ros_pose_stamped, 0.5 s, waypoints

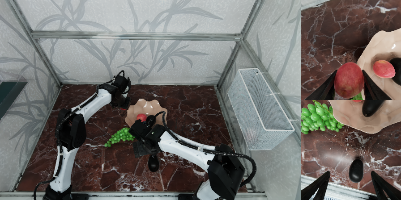R 214 -63 114, 24 11 -97, 26 -96 -4, 93. L 492 79 97, 37 -12 -92, -30 -95 0, 53. Camera -113 -66 902, 63 -1 -78, 0 -100 1
right_pose: {position: {x: 0.2136, y: -0.0632, z: 0.1144}, orientation: {x: -0.983, y: -0.130, z: -0.126, w: 0.037}}
right_gripper: {position: 0.0930}
left_pose: {position: {x: 0.4921, y: 0.0787, z: 0.0971}, orientation: {x: 0.969, y: -0.149, z: 0.196, w: 0.031}}
left_gripper: {position: 0.0526}

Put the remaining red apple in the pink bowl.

right_pose: {position: {x: 0.1549, y: -0.0960, z: 0.1028}, orientation: {x: -0.990, y: -0.030, z: -0.141, w: -0.002}}
right_gripper: {position: 0.0938}
left_pose: {position: {x: 0.4726, y: -0.0447, z: 0.1078}, orientation: {x: 0.935, y: -0.125, z: 0.329, w: 0.043}}
left_gripper: {position: 0.0463}
